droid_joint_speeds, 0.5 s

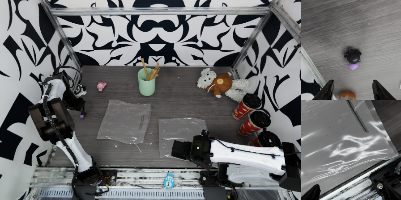R joints 72 72 50 -76 16 101, 88 -171 93, 21 -21 -96, -47 -88 9, 88. L joints 24 113 91 -67 1 39, 341 454 76, -1 0 -100, -26 -97 1, 53. Camera -87 41 854, 54 0 -84, 1 -100 0

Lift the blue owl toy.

[0.33, 0.21, 0.11, 0.21, -0.21, 0.09, 0.00, 0.00, 0.00, 0.00, 0.00, 0.00, 0.00, 0.40]
